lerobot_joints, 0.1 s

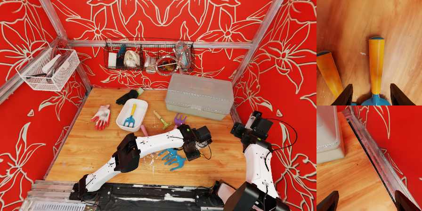R joints -31 62 43 -22 -3 -3, 289 -466 161, 67 -34 -66, -46 -89 0, 80. L joints -68 141 130 -63 1 2, 198 -199 53, 8 -24 -97, -94 -34 0, 53. Camera -98 -34 794, 65 3 -76, 4 -100 -1
{"right_j1.pos": -31.0, "right_j2.pos": 62.4, "right_j3.pos": 43.3, "right_j4.pos": -22.3, "right_j5.pos": -2.9, "right_j6.pos": -2.9, "right_grip.pos": 86, "left_j1.pos": -67.7, "left_j2.pos": 141.4, "left_j3.pos": 130.0, "left_j4.pos": -63.3, "left_j5.pos": 0.8, "left_j6.pos": 2.2, "left_grip.pos": 57}

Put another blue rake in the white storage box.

{"right_j1.pos": -31.0, "right_j2.pos": 62.4, "right_j3.pos": 43.3, "right_j4.pos": -22.3, "right_j5.pos": -2.9, "right_j6.pos": -2.9, "right_grip.pos": 87, "left_j1.pos": -67.8, "left_j2.pos": 140.8, "left_j3.pos": 128.7, "left_j4.pos": -62.7, "left_j5.pos": 0.8, "left_j6.pos": 2.0, "left_grip.pos": 56}
